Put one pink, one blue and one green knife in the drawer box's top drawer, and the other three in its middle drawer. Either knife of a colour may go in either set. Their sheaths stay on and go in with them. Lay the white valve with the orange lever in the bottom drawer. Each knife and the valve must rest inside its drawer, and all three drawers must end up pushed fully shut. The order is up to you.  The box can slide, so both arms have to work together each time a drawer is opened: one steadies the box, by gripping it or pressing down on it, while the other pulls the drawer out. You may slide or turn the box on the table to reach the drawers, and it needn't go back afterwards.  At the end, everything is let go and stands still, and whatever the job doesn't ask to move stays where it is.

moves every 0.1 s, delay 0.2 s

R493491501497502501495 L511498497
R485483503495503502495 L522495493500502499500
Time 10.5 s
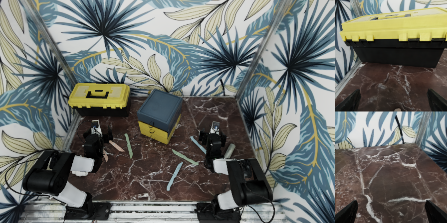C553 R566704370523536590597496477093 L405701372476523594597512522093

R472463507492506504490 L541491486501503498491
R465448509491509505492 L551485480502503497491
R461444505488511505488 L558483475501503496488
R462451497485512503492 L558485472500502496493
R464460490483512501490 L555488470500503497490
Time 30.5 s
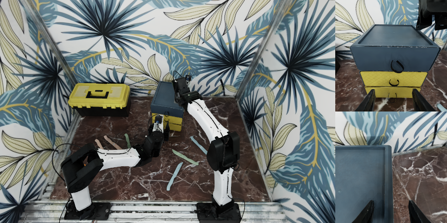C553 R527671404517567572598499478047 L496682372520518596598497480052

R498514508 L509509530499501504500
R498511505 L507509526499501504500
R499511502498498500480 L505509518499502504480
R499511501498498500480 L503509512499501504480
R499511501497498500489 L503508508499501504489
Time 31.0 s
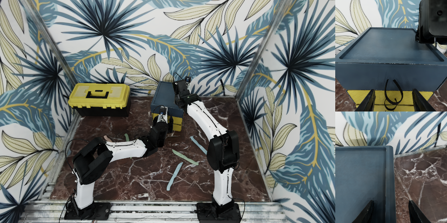C553 R527674406516565575598501478047 L500682382520518596598497481052

R499511500497498500500 L503508508499501504500
R499511499496498499500 L503507508499501503500
R499511499497499499500 L503507508500501503500
R499511498497499499472 L501507507500501503487
R500510498497499499472 L500505504500500502487
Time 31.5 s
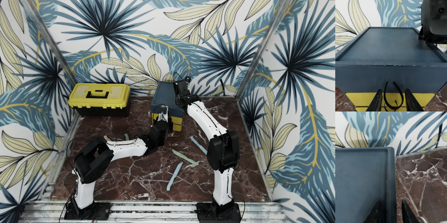C553 R526674407515564575598502479029 L500683384520519596598498480032

R500511497496500499490 L500501502500500501493
R500511497496500499491 L500501502500500501493
R500511497496500499491 L500501502500500501493
R500510497496500500491 L500501502
R500510497496500500491
R499510496496500500491
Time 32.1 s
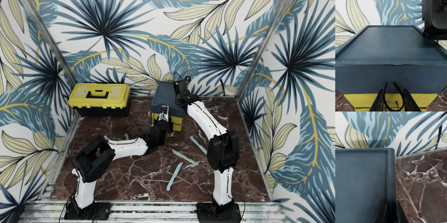C553 R527674408515563576598501479010 L500684385520520596598500480027

R499504496496500500491 L498501492
R499498496496500500491 L496501483
R499498496496500500491 L492502467
R500499496497500500491 L489502453
R500499496 L485502441
R500499496 L485502437
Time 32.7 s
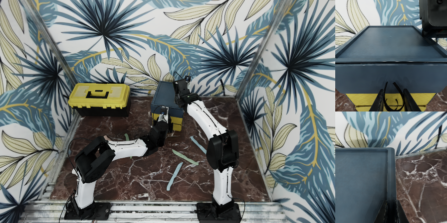C553 R527674408516564575598500479011 L500684384521519596598499479027

R500499496 L485502436
R500499496 L484502436
R500499496 L485502437
R500499496 L485502439498499501490
R500499496 L486502448
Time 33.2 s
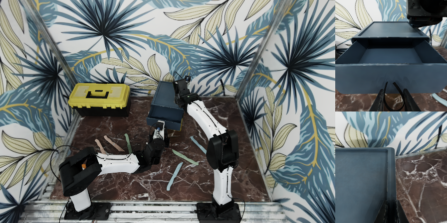C553 R527674408516564575598500479011 L496684363521519596598500479027

R499498497 L487502456
R499499498 L489501470
R499498499 L491501480
L492501487499500501527
L492501489499500501527
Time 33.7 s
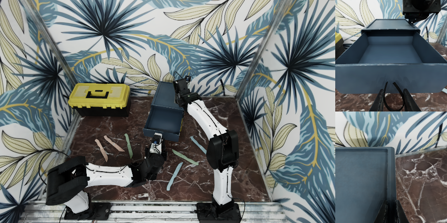C553 R527674407515566574598500480011 L493684346520519596598500480027

L492500490499500500518
L493497493
L495496497501498497500
L497498499
hold
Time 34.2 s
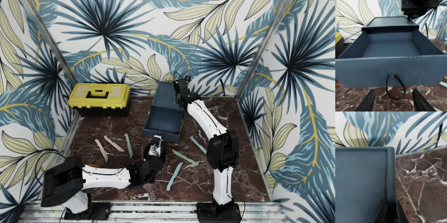C553 R527674407515566574598500480011 L492685343521521596598502478053

hold
L499498490
L497498478
L494497466
L490495461499499500500
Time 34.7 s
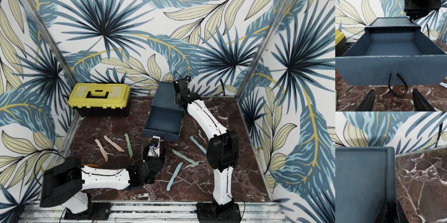C553 R527674407515566574598500480011 L491685342519520596598501480053

L471508478492492500500
L454523495485486500500
L436539514477480499495
L428548522472478498495
L426552524469478495493
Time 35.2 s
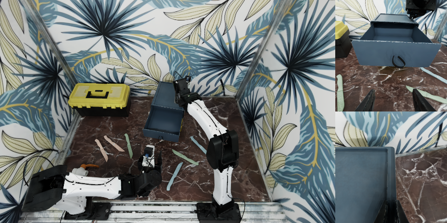C553 R527674407515566574598500480011 L484685331517526595598494484052

L429554520468481492500
L433555515468484490495
L438554513469486488500
L454545508474490488500
L469537505479494489500
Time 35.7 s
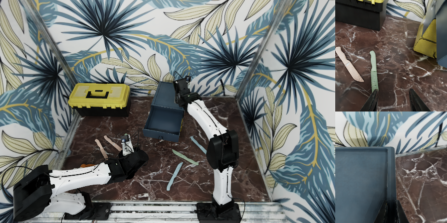C553 R527674407515566574598500480011 L454700343492555583597484520043

L488524499485500492500
L499515496490503495500
L503509495494504498500
L501507496496503500500
L499505497496502500500
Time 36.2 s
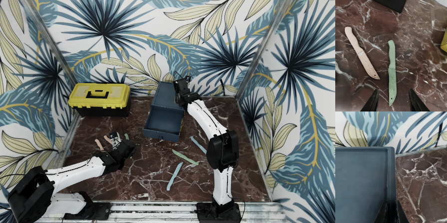C553 R527674407515566574598500480011 L443709346492570571592478533042

L499504498497501501500
L499503498
L499502499
L499501499
hold
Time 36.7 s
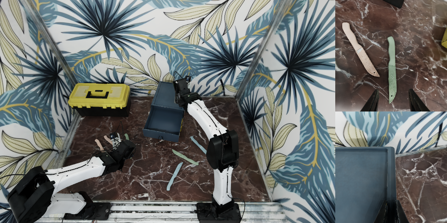C553 R527674407515566574598500480011 L443711345493572569592478532042

hold
hold
L500499502
L500499502
L501499502
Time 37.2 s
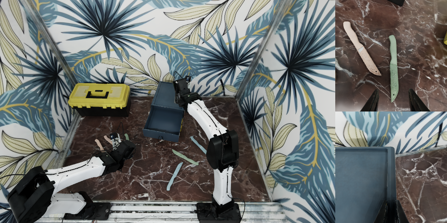C553 R527674407515566574598500480011 L443711345492573568592480532042

L501499502
L501499502
R500499500500500500530 L500505509
R500500500500500500530 L500512515501499499500
R500499500500499500523 L500522526501498499500
R498499501 L502527533502497498500
R497490499 L504527535503498497500
R497481497 L507523534504499496500
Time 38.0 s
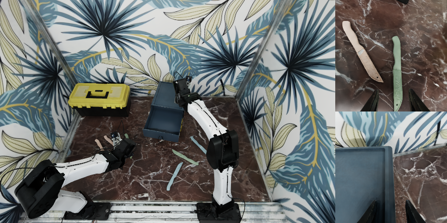C553 R527674407516566573597501477039 L441717349488574566592483535042

R497472496 L509515527506500495500
R498463497 L509511521506501495500
R505468489502494499500 L508510515505501496500
R512479480500488499500 L506511512504501497500
R526494463497479498500 L505509507502501497487
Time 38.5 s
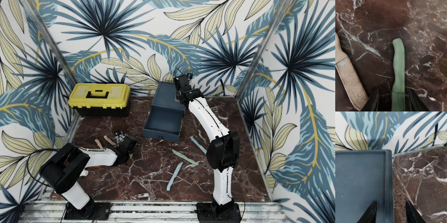C553 R528667405515568572598501478039 L441728358487574566591482538042

R537492453498471500500 L502509501500501498487
R539494452502467501500 L501509497498501499464
R530502455505463502500 L501509495498501499470
R516517459507460501500 L500508495498501500484
R509527462508458501500 L500508495497501500484
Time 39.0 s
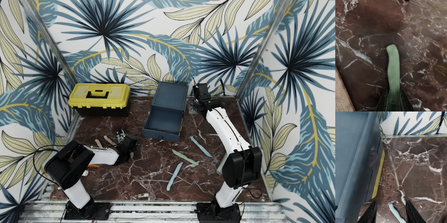C553 R543674385500578563600499501039 L443728362489571569590478537017

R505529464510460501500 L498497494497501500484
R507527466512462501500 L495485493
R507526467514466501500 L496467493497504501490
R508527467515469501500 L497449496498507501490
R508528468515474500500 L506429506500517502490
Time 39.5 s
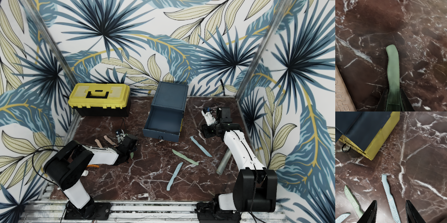C553 R552694363474582551592506538039 L442728361490573568591479537016

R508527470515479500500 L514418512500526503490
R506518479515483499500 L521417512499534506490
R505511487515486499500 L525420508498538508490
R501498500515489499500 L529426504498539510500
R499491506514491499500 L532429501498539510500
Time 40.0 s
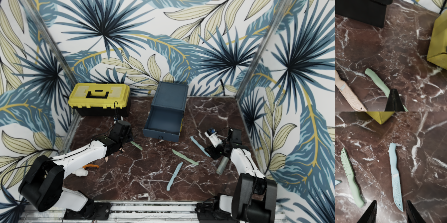C553 R558712346461580546583508556039 L446700366506571570597479514000

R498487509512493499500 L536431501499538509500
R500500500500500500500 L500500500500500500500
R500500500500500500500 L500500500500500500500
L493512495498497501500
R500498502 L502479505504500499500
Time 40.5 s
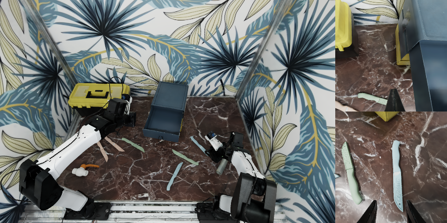C553 R558714344458578547579506561039 L458673372527568568596484478000

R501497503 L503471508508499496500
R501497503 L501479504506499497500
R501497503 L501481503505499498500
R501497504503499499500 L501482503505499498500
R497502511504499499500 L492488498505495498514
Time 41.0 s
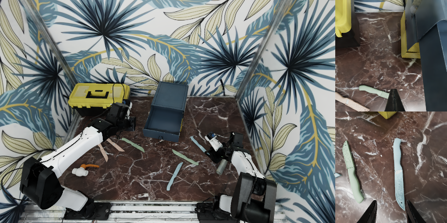C553 R558714343458579546579507560039 L456682370523574563597485482000

R494507518506499499500 L483498492504490499507
R489515528508500499500 L467514482503481501508
R485521534509500499500 L455531475500473503500
R486521536510500498500 L445542470499467504513
R490518538511501498500 L440543469500463504510
